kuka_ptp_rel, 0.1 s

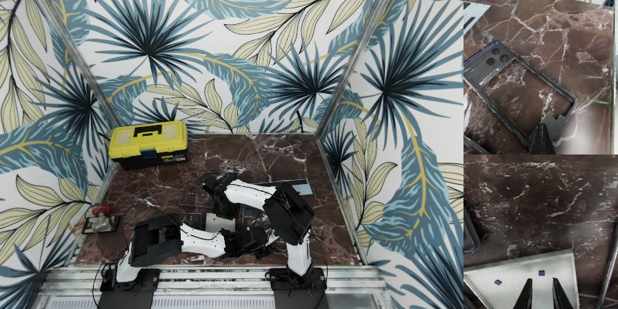R joints 48 110 73 -52 1 62, 229 -44 28, 1 1 -100, -24 -97 -2, 20. L joints -79 122 68 16 -8 -6, 126 -224 34, 27 -74 -61, -94 -35 0, 0. Camera -110 -61 878, 62 -1 -78, -1 -100 0

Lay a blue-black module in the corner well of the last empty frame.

R: PTP_REL {A1 0.13, A2 0.42, A3 0.26, A4 -0.28, A5 0.19, A6 0.16}
